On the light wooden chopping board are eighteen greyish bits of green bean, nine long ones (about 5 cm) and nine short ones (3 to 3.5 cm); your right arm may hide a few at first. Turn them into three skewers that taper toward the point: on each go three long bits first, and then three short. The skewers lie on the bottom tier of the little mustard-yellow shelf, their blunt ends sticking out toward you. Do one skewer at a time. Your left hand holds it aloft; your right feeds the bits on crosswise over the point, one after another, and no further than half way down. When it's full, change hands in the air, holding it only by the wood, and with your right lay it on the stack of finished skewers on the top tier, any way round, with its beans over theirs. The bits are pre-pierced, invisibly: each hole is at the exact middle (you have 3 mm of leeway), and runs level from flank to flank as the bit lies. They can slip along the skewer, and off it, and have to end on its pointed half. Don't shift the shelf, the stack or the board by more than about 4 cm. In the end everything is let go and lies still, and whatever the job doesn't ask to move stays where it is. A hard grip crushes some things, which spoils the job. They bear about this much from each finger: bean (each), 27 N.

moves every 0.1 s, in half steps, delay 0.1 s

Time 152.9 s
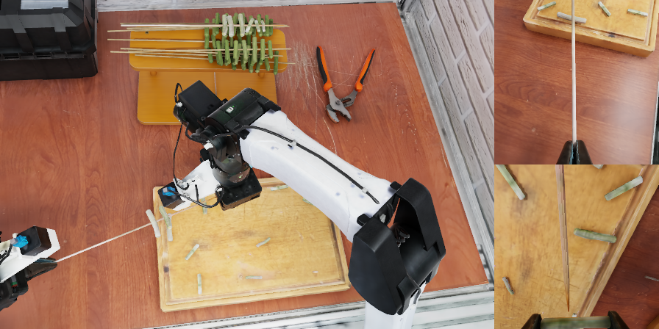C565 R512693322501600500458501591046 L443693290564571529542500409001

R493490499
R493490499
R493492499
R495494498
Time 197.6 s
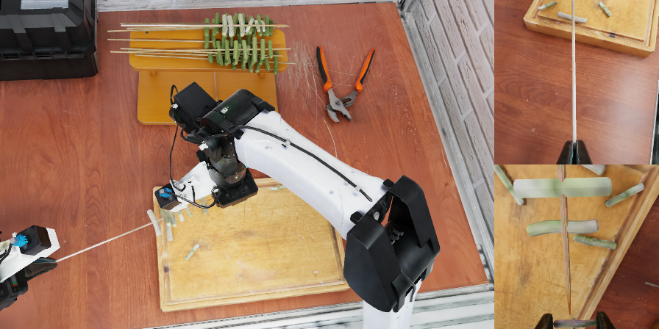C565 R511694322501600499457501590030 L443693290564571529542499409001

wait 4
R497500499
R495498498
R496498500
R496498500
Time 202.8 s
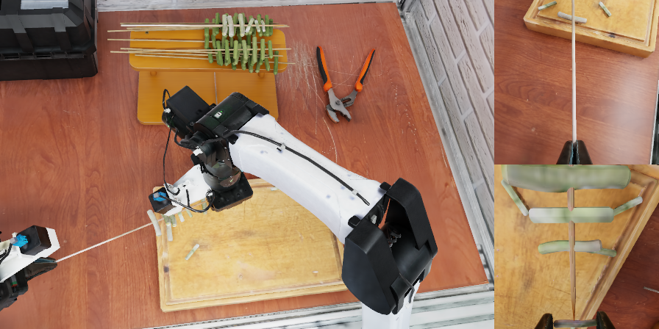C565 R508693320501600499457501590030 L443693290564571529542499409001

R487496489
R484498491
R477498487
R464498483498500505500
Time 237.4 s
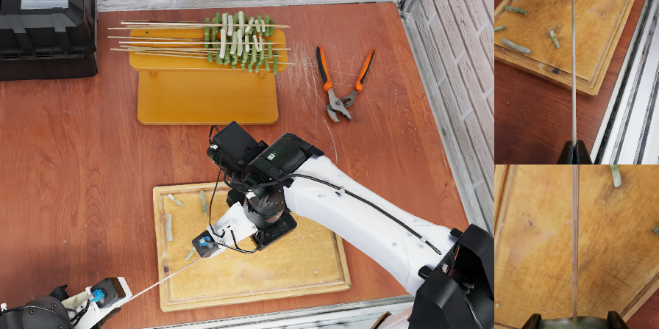C565 R521694304498600497445501583047 L469693273560571537552500415001

R412498455492506518500
R421494463492506518500
R432492471493508517500 L502498504
R450490484494506515500 L502496504
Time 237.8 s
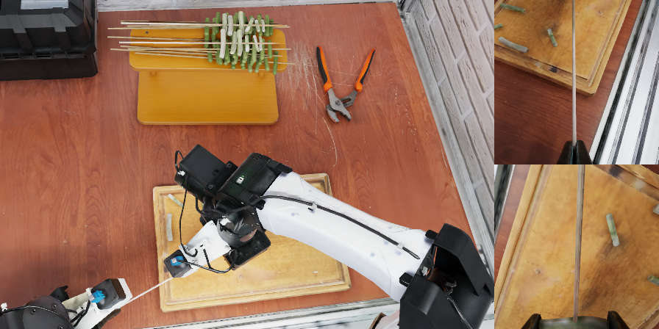C565 R511695297493600494445501583047 L469693272560571536552500414001

R460490490495506512500 L502496504
R470490496496504509500 L502496504
R475488496496502509500 L502496504
R479488495496500509500 L502496504
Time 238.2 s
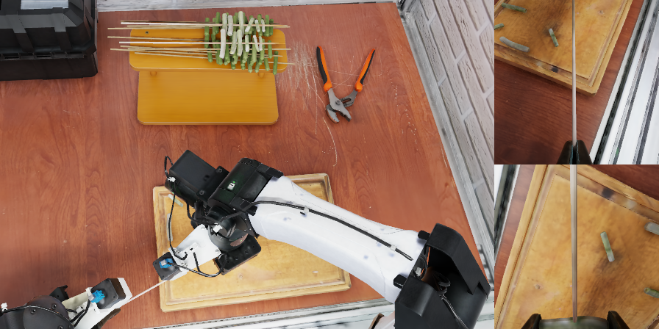C565 R508695297492599494447501585047 L469693272560571537552500415001

R480488497496500509500 L502496504
R480488497498500508500 L502496504
R482488496498500508500 L502498504
R485490497497500506500
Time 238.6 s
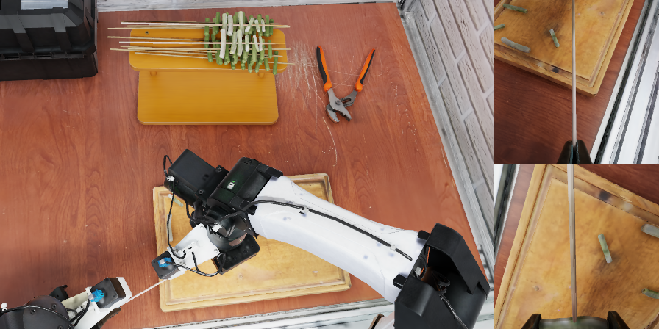C565 R507694297489599493447500585047 L469693273560571538553500415001

R491496496
R495498498
L498502496
L498502496
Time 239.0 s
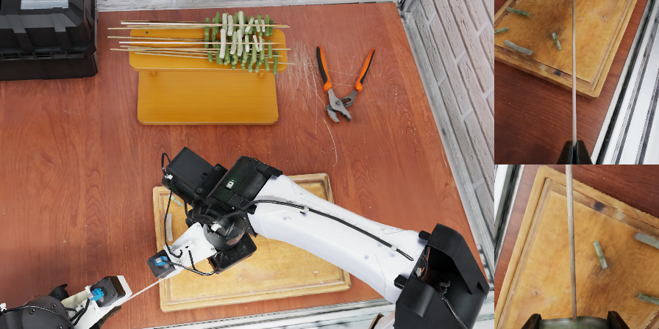C565 R506694296488599492447500585047 L469692273560570538554500416001

L498502496
L498502496
L500502496
L500502496
L499504498
L499502498
L499502498
L500502496
L500502496
L499502498
L499502498
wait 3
R503500501502500499523
R503500501502500499523
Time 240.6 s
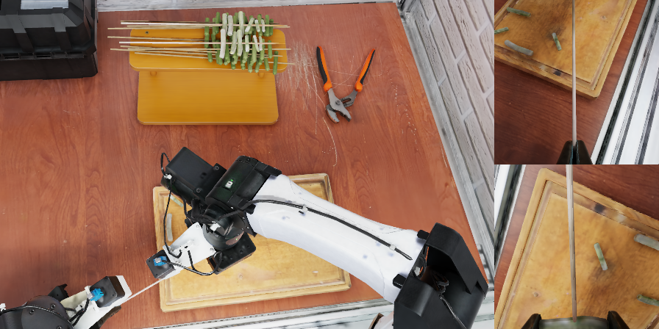C565 R505694296488599492447501585056 L469692273560570538554500416001

R503500501502500499514
hold
hold
hold
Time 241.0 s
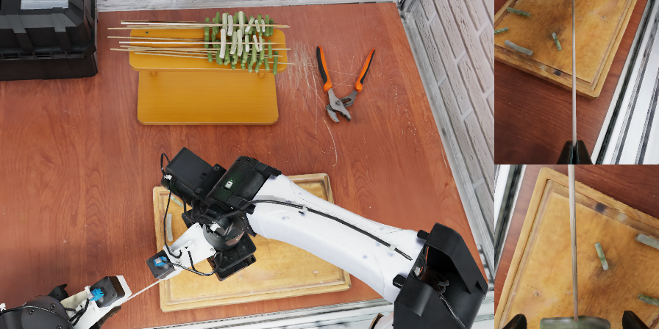C565 R506694296488599492447501585069 L469692273560570538554500416001

R505488504
R509478509
R515454515
R516434521
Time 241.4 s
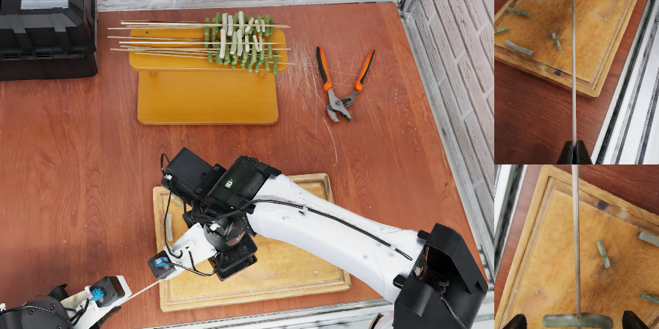C565 R506692296489599491447502585069 L469692273560570538554500416001

R513432541503504501500
R513440552501510497500
R471454555501528490500
R428470548500542484500
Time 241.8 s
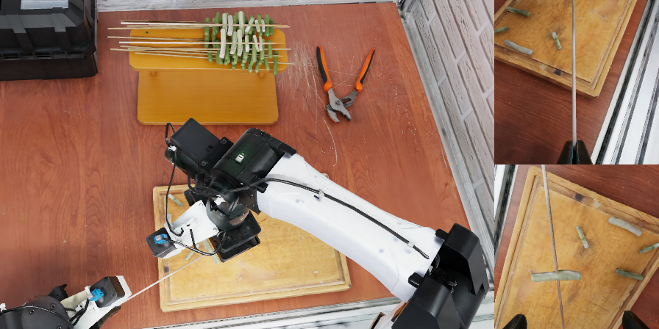C565 R505681304487599495452498588069 L469692273560570538554500416001

R399494541502556478500
R395510530501562477500
R442560518500554479500
R485602510499544482500
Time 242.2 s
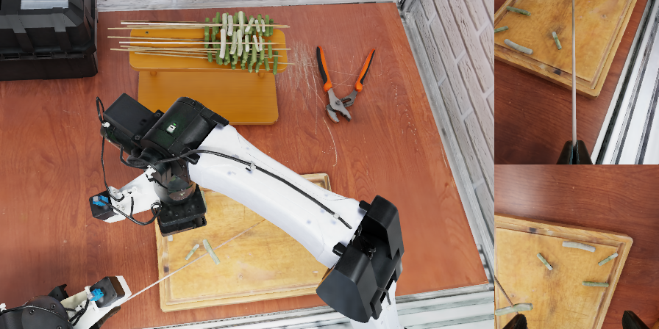C565 R485682311494600499474499597069 L469692273560570538554500416001

R515618503499532485500
R501612511504524495500
R484584518509516504500
R481570519508512507500
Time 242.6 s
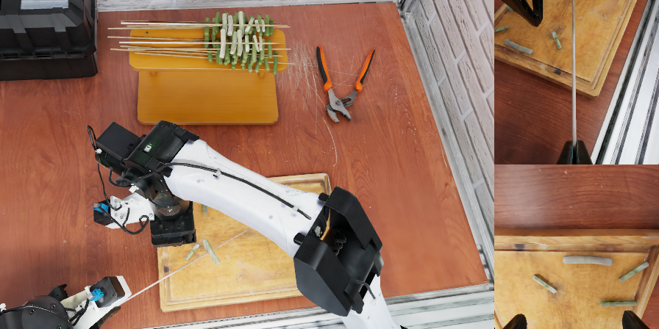C565 R490700309504600497487504599069 L469692273560570538554500416001

R480546518507508508500
R483534514506506506500
R488522511505504504500
R493518508
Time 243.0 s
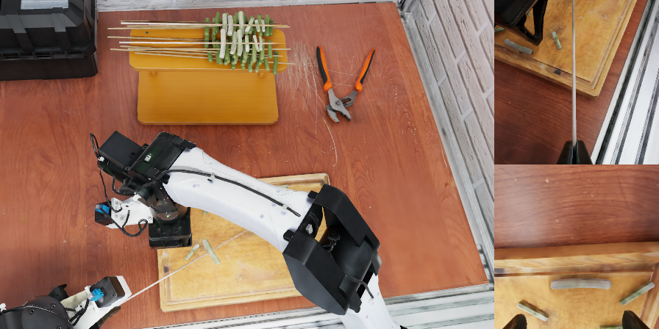C565 R488704310501600499490501600069 L469692273560570538554500416001

R496516505
R497516504
R499514503
R499514503
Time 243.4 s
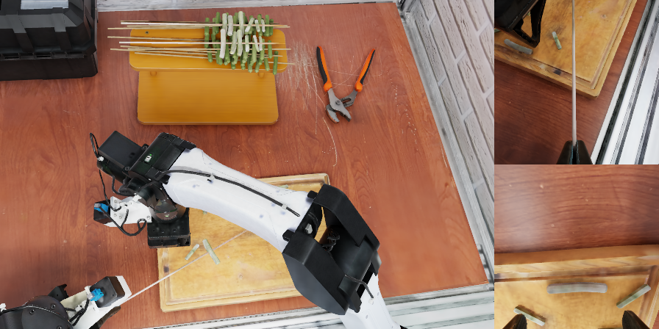C565 R487705311501600500491500600069 L469692273560570538554500416001

R499512503
R499508503
R498504501
hold
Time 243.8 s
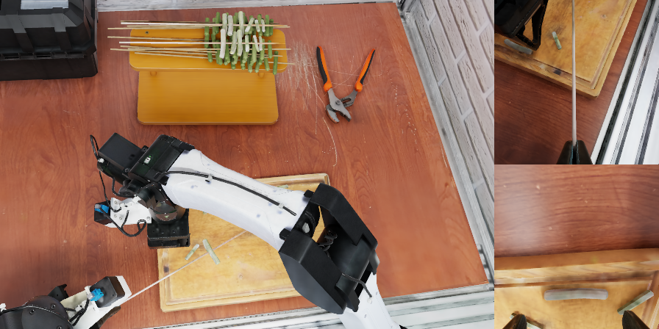C565 R487706311501600500491500600069 L469692273560570538554500416001

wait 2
R498512501
R497526504
R497534504
R497534504
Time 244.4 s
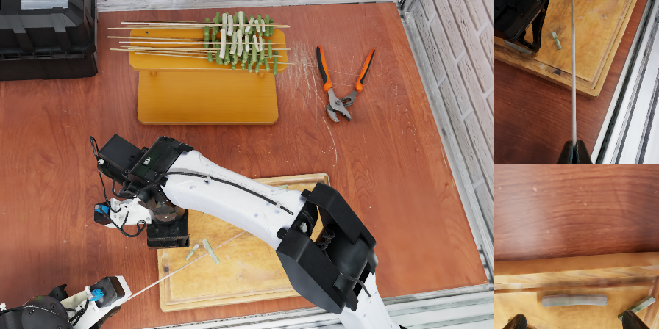C565 R487709311502600500491500600069 L469692273560570538554500416001

R496522505
R494512506
R496504505
R497504504
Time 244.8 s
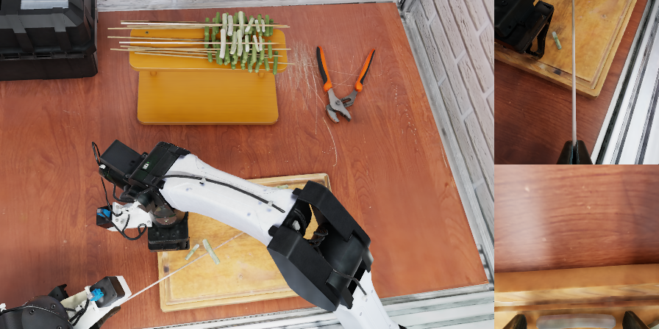C565 R487712311502600500491500600068 L469692273560570538554500416001

R497504504
R497504504
R497504504
R497504504
R497504504
R497504504
R499504503501500502495
R499504503501500502495
R498504501501500502494
R499502498498500501494
R499502498498500501494
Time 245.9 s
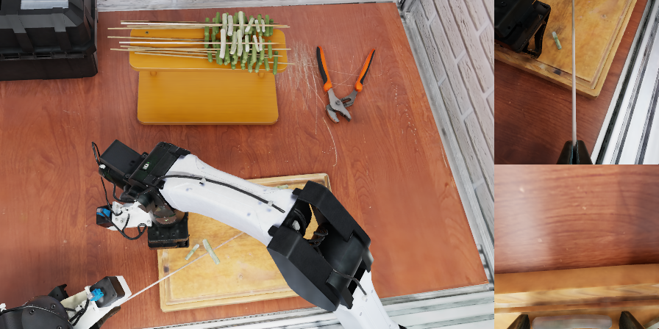C565 R487712311502600501491499600061 L469692273560570538554500416001

R499502498498500501494
R501502497498500501494
R501502497498500501494
R501502497497500499494
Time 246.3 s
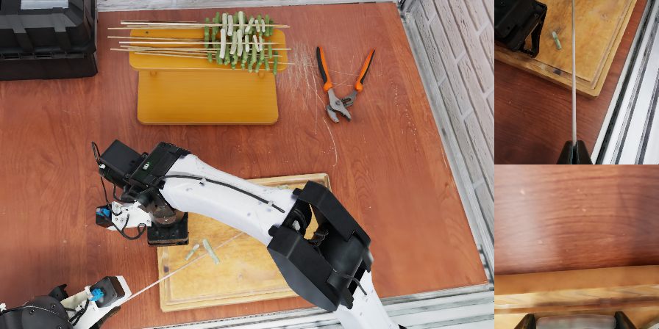C565 R487712311501600501491499600054 L469692273560570538554500416001

R501502497497500499495
hold
hold
R501482497498500501507
R502462499
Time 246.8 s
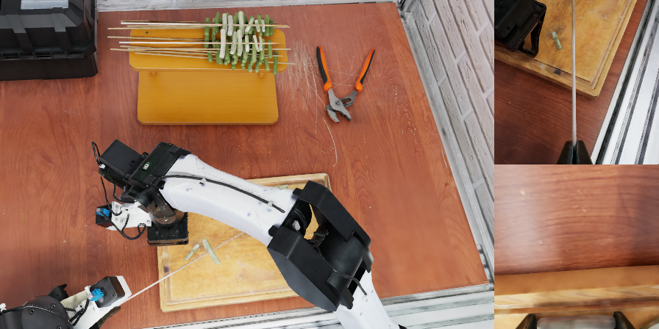C565 R487712311501600501491499600053 L469692273560570538554500416001

R502424499
R503384501
R551388522499488503500
R605410538498476501500
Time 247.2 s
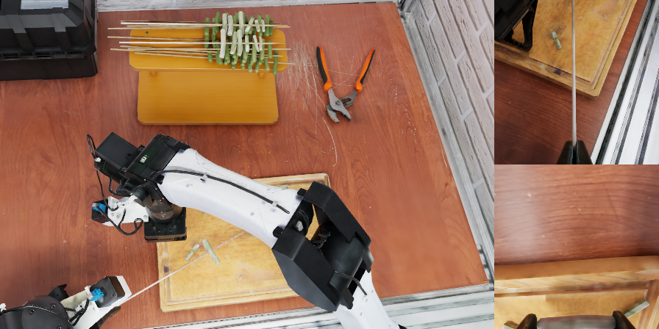C565 R485704313500600502490498599053 L469692273560570538553500416001

R657440549496466497500
R668454561499460498500
R653462560501452502500
R642466560503446505500
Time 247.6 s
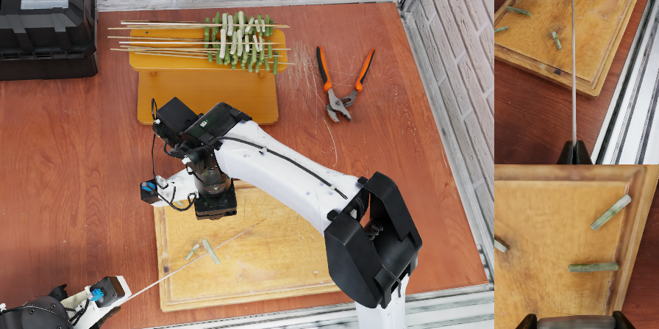C565 R512700322503600498480503598053 L469692273560570538553500416001

R635466543504442507500
R635466522504442507500
R592466468506448506500
R548466426507458508500
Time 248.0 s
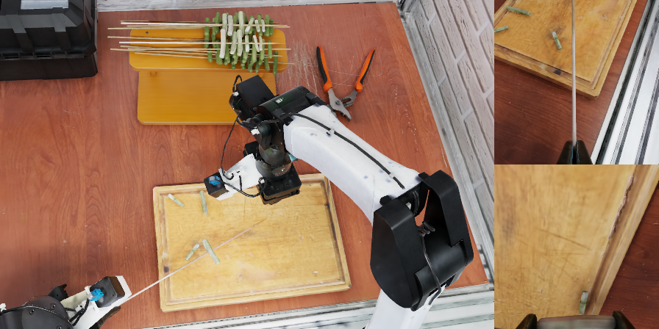C565 R536700327503600496461504592053 L469692273560570538553500416001

R504468420506466506500
R482470437506476506500
R473476467506484506500
R480482479503490505500
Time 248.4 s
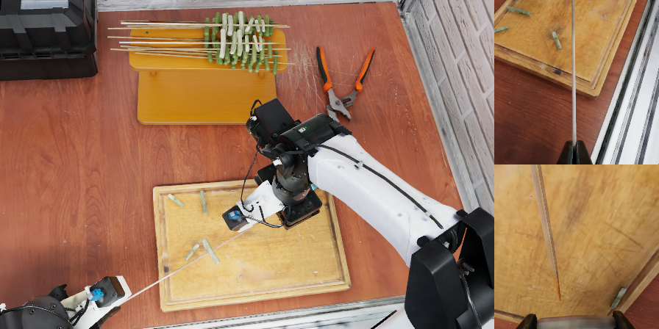C565 R535698316502600498448503585053 L469692273560570538553500416001

R489480488502496504500
R493476492
R496476493
R497476495
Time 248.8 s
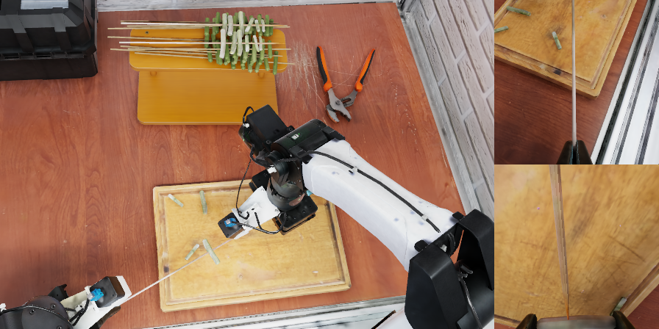C565 R534698315502600498447503585053 L469692273560570538553500416001

R497476495
R497476495
R497476495
R497480495
R498488496
R499494498
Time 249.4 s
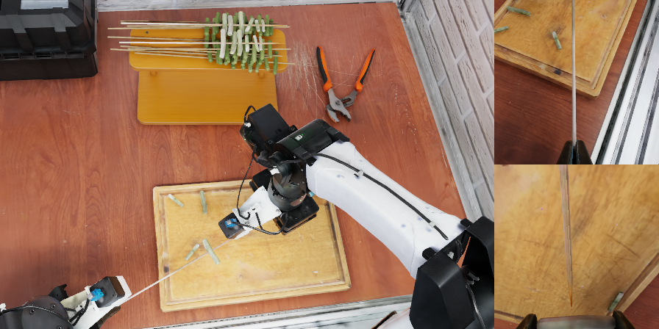C565 R534696315501600500446501584053 L469692273560570538553500416001

hold
hold
hold
hold
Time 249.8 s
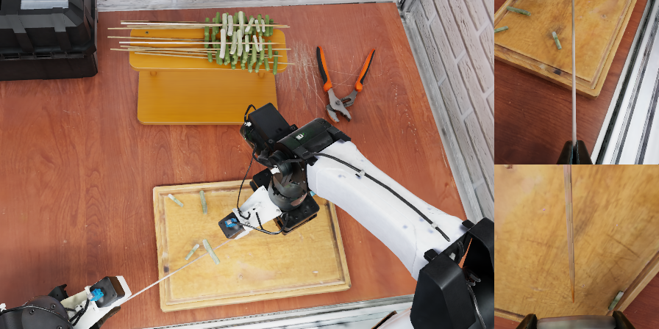C565 R534695314501600499447501585053 L469692273560570538553500416001

hold
R495502498
R490502494
R486502492
R485502490
R485502490
R485502490
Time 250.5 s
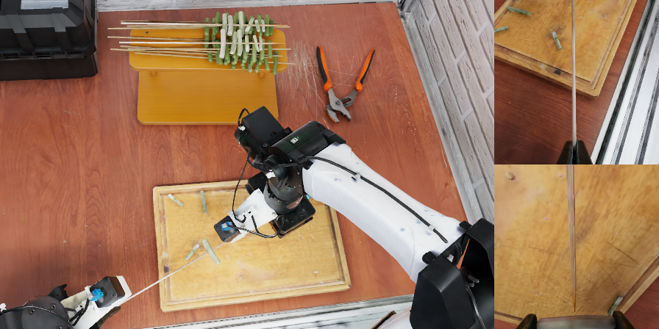C565 R531695312501600499446501584053 L469692273560570538553500416001

R485502490
R485502490
R479502486
R470502482499500503500
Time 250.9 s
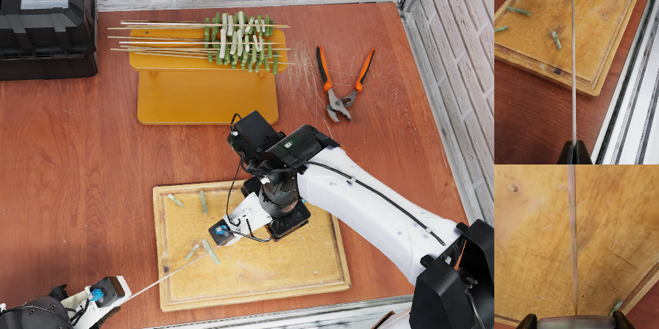C565 R530695312502600500447501585053 L469693273560571538553500415001

R450500470497498506500
R440498465496500509500
R426496456496502509500
R416498450493504508500
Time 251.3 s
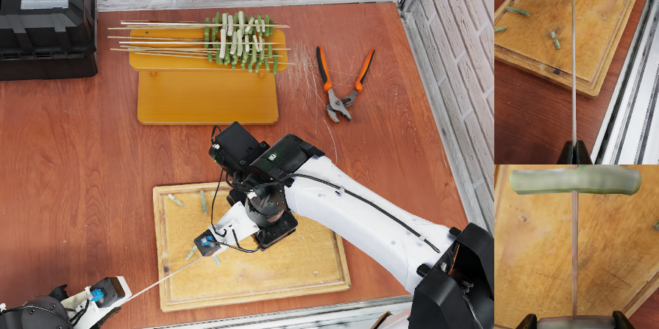C565 R522694306498600500444499583053 L469692273560570538553500415001

R423500455492506507500
R437504464491506505500
R460508476492508502500
R475510484496506500500
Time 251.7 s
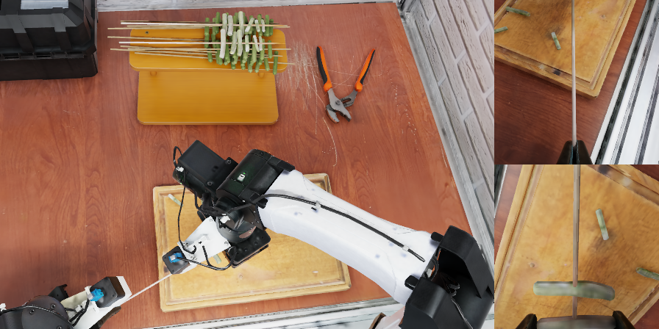C565 R511692299494600498444499583053 L469692273560570538553500415001

R486512492496504500500
R491512496
R495512498
R493512499
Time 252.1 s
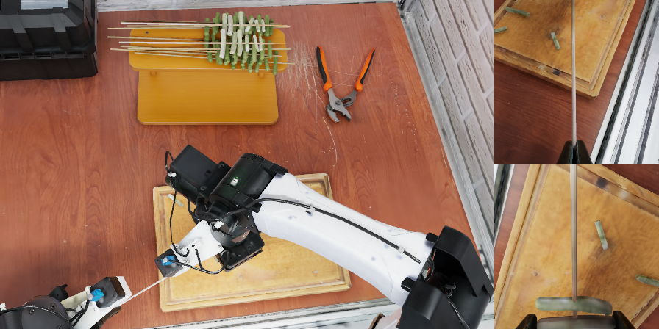C565 R510692298494600497446499584053 L469692273560570538553500415001

R493512499
R494512501
R496510500
R496506502
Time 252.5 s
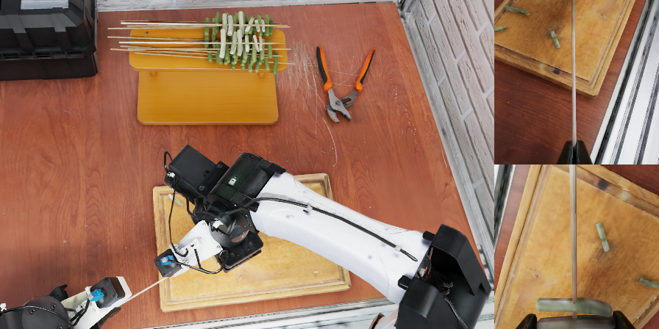C565 R509693298494600496446501584053 L469693273560571537553500415001

R496504502
R496502502
hold
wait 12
R501500502502500499514
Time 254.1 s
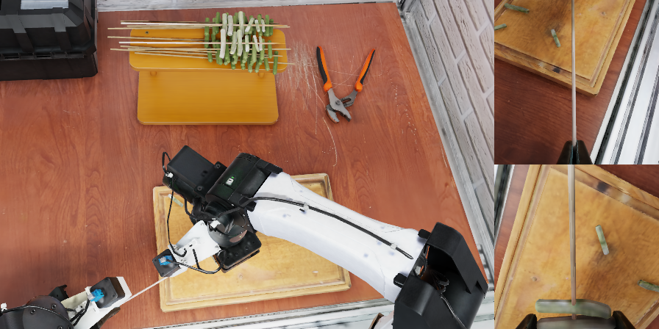C565 R509694298494600496446500584053 L469693273559571538553500415001

R501500502502500499514
R503500501501500497509
R504500500 L496506497
R507500501 L494508497
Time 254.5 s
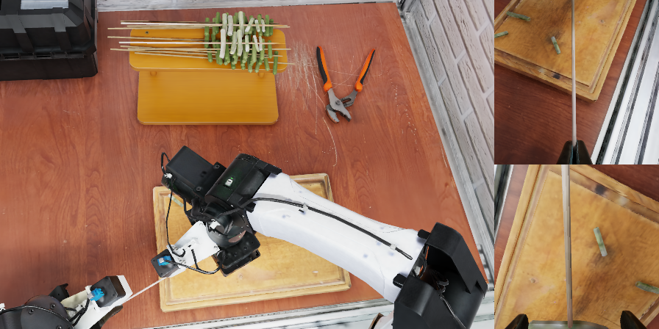C565 R508694298493600496446500584066 L470692273561569538553500415001

R506500499 L494508497
R511488503 L494508497
R515478506 L494508497
R520456512 L494508497
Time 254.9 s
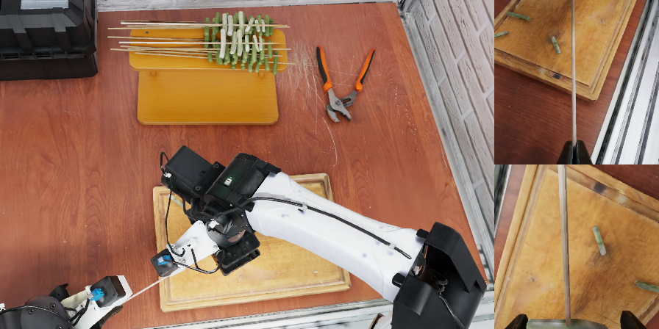C565 R508693299494600497446500584066 L470692273561569538553500415001

R526440515 L495506498
R520440537498508496500 L497504499
R513448552500514496500
R494480576500528491500
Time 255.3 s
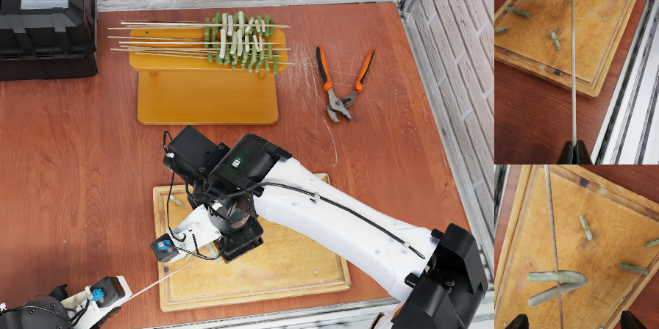C565 R507682306492600499451496587066 L469692273560570538553500415001

R481514590497538486500
R482564580496540484500
R490596565497538486500
R500604541499532489500
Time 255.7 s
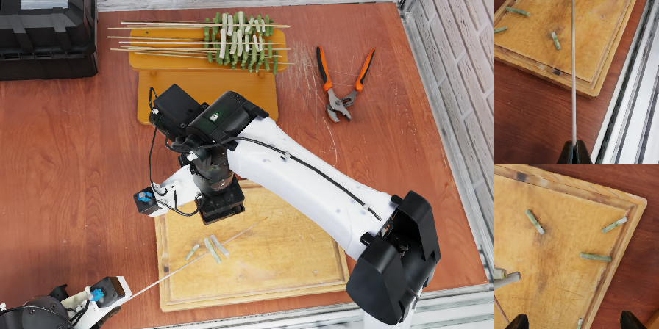C565 R503689317498600498464501593066 L469692273560570538553500415001

R495598537503528496500
R494580531504522498500
R495564528504518500500
R496544523504512503500
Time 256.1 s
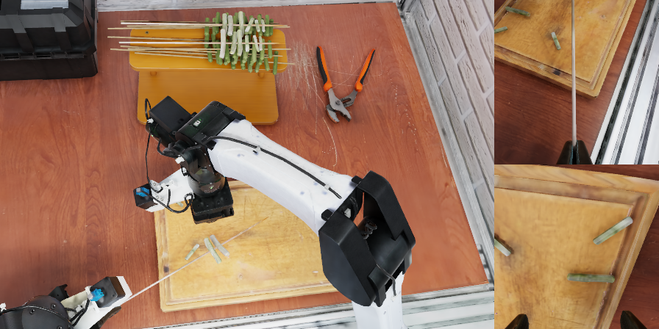C565 R502702321501600499475502597066 L469692273560570538553500415001

R502532517503510501500
R507522512502506499500
R507518510
R510516506
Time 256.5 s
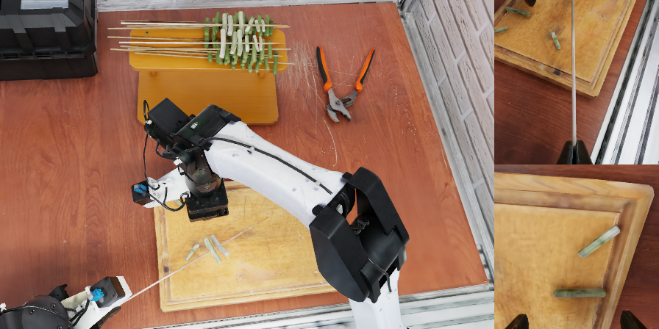C565 R501704323500600500477500597066 L469692273560570538553500415001

R509514504
R511512503
R511512503
R510512501
R507510501
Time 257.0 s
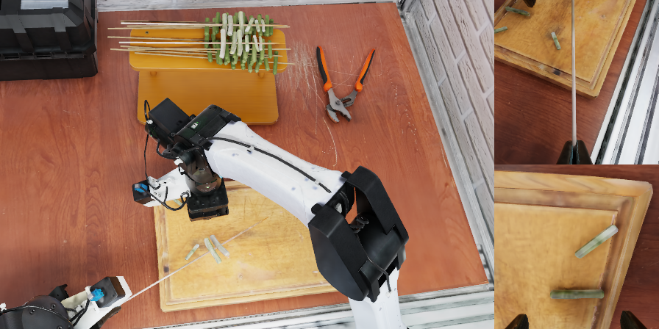C565 R502706323501600500478500598066 L469692273560570538553500415001

R503506501
hold
hold
hold
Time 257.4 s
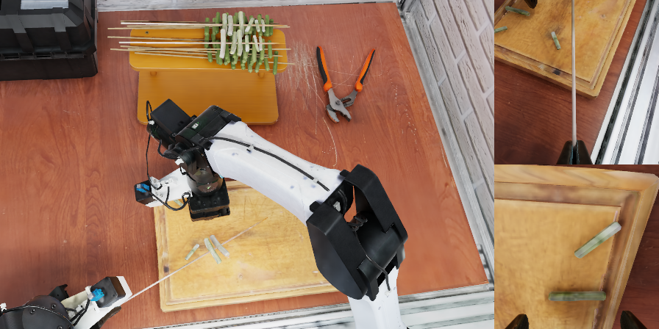C565 R502706323501600500478500598066 L469693273560571538553500415001

R501512502
R500524504
R498532505
R497532506
R496522505
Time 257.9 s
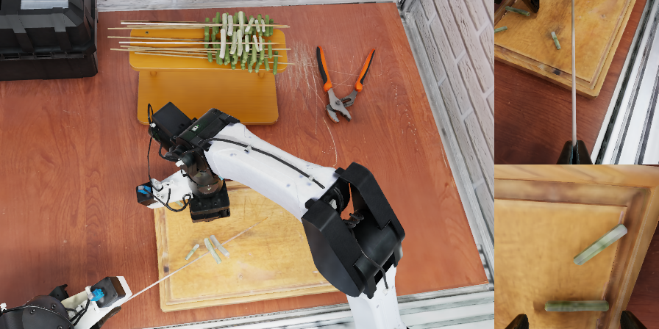C565 R503710323502600499479501598066 L469693273560571538553500415001

R494514506
R495506503
R496502502
R496502502
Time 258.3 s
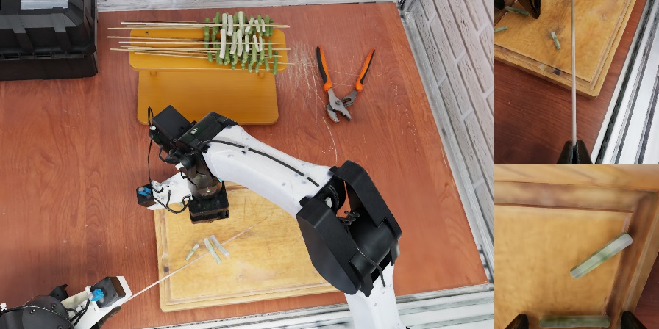C565 R502712324502600500479501598066 L469693273560571538553500415001

R496502502
R496502502
R496502502
hold
R498502501501498502495
R498502501501498502495
R499502498498498501494
R500502496498498501494
R500502496498498501494
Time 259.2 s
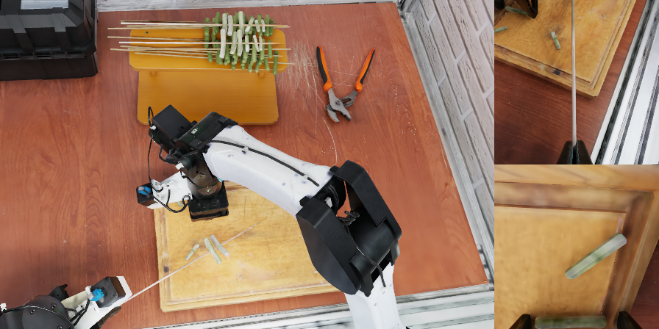C565 R502712324501600501479499598058 L469693273560570538553500415001

R500502496498498501494
R500500496498498501494
R502502495497498499494
R502502495497498499494
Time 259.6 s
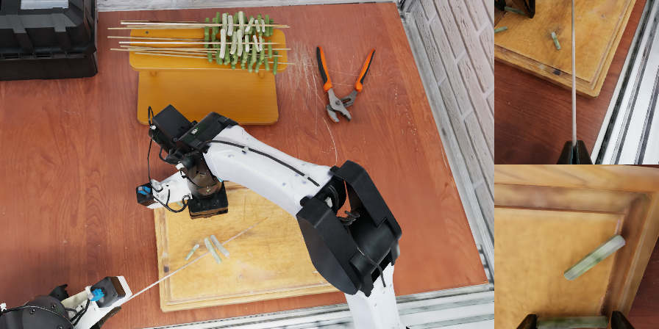C565 R502712324501600501479499598051 L469692273560570538553500415001

R502500495497500499494
R500500496498500501494
hold
R500502496
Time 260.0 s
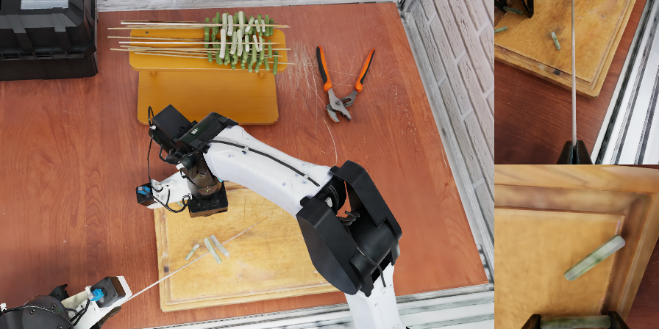C565 R502712324501600501479499598046 L469692273560570538553500415001

R500500496
R502482495497500499507
R502462495
R517426493497496499500
R529392491498492501500
R567366482499484503500
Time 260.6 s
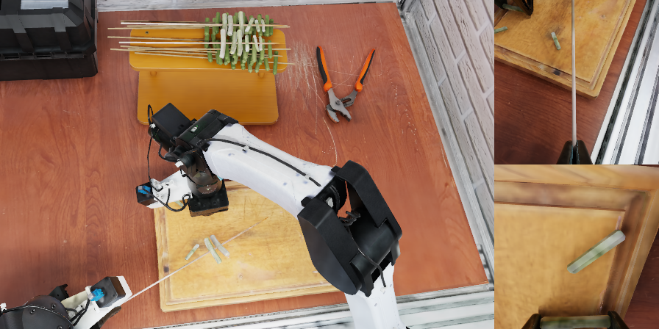C565 R503709324502600499478501597046 L469692273560570538553500415001

R599344473502476504500
R628360462502468504500
R646394450497460499500
R636464449494456497500
